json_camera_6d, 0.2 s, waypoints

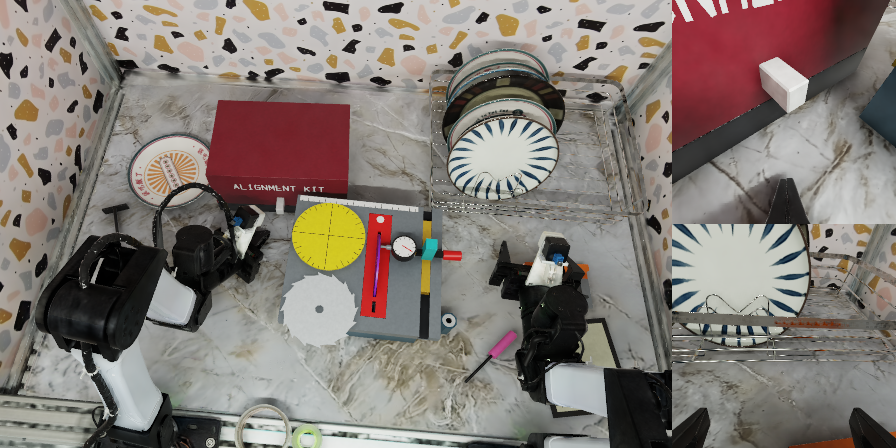R 349 49 868, 16 -74 65, 99 13 -11, 93. L -142 23 957, 57 -44 69, 77 57 -28, 0. Camera 887, 1 -43 -90
{"right": {"position": [0.349, 0.049, 0.868], "rotation": [0.004, -0.658, -0.753, 0.986, 0.126, -0.105], "gripper": 0.093}, "left": {"position": [-0.142, 0.023, 0.957], "rotation": [0.276, -0.694, -0.664, 0.771, 0.573, -0.278], "gripper": 0.000}}

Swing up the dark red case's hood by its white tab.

{"right": {"position": [0.349, 0.049, 0.868], "rotation": [0.004, -0.658, -0.753, 0.986, 0.126, -0.105], "gripper": 0.093}, "left": {"position": [-0.134, 0.011, 0.949], "rotation": [0.267, -0.653, -0.708, 0.750, 0.603, -0.273], "gripper": 0.000}}
